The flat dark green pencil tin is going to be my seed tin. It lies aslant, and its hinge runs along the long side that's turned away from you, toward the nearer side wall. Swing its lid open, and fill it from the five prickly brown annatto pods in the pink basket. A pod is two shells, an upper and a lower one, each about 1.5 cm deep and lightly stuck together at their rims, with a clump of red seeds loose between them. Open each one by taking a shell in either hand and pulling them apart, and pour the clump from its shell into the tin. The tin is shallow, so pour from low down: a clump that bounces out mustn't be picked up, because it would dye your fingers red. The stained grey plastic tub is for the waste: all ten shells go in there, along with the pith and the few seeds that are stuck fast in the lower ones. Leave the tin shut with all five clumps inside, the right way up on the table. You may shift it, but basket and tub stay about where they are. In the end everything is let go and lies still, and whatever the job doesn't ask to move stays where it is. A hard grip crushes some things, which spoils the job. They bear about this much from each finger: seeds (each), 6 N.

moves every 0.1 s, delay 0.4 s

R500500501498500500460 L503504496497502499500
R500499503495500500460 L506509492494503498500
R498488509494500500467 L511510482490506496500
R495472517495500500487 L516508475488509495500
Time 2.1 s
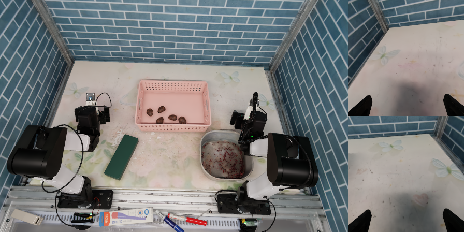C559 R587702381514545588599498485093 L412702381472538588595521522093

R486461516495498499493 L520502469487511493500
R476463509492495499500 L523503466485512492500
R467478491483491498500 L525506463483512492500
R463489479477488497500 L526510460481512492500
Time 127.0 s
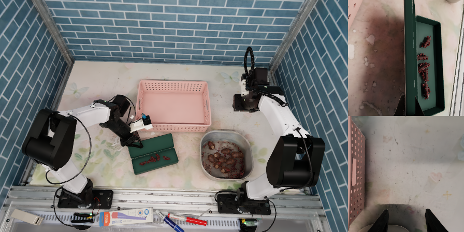C559 R575686379497590544600501505048 L470711338558578476526454415008

L496493509541495517500
L495493510542493517500
L495494511543491517500
L494493512543490516500
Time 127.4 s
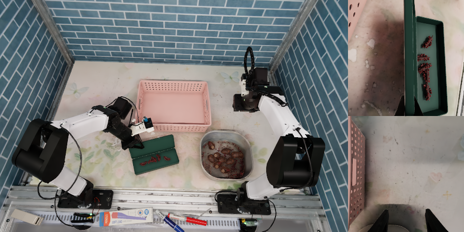C559 R575686379497590544600501505048 L471710337554583490527471408008

L494494512541490514500
L493495512539489512500
L492497511535489511500
L491499509531489509500
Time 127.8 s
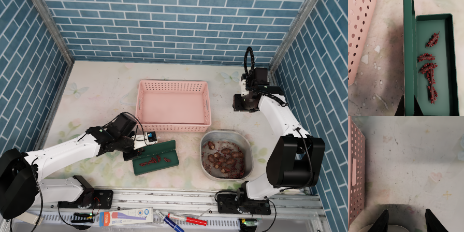C559 R575686379497590544600501505048 L473707333545586523525512404008

L490502504524489508500
L488505499517489506500
L490507492511489504508
L493509485506489503508
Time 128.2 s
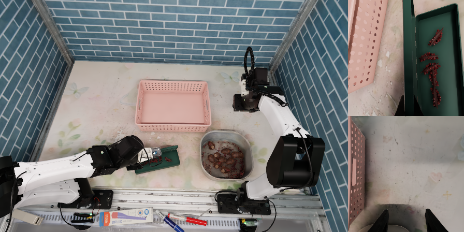C559 R575686379497590544600501505048 L475707331539577551520547414008

L497507482505490501512
L502501483506491498507
L502500485505492498509
L503498487504493497506
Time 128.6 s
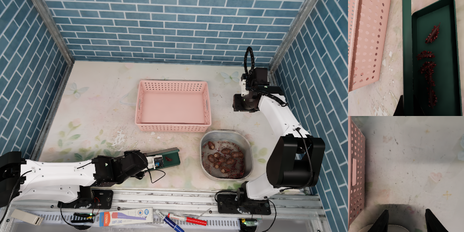C559 R575686379497590544600501505048 L475709327534571562517560422013

L500495488503494500500
L498490489503494502500
L496479489498495506506
L493469490494496509506
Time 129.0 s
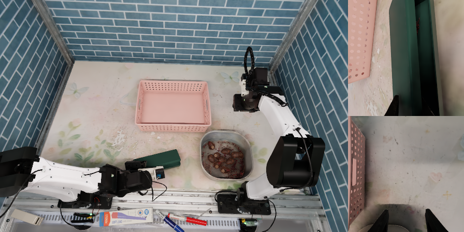C559 R575686379497590544600501505048 L476713319531571564516562423026

L495459495486496510509
L494456498480497511506
L485461509475497508540
L476470515473499506540
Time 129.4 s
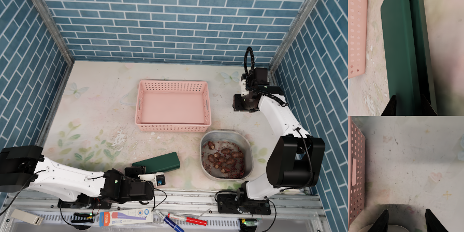C559 R575686379497590544600501505048 L475712313526574562512561421032

L470477518474502500535
L473478516476505495515
L478477516480507488507
L483475517484507483500
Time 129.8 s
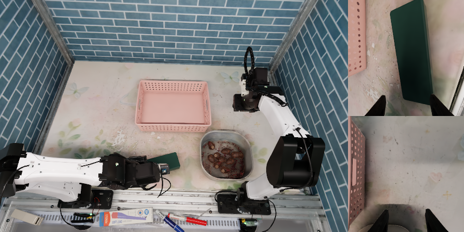C559 R575686379497590544600501505048 L475700315518588544514542410067

L485474518489507479500
L487473520493507476500
L486473522499505474500
L484473525503503474500
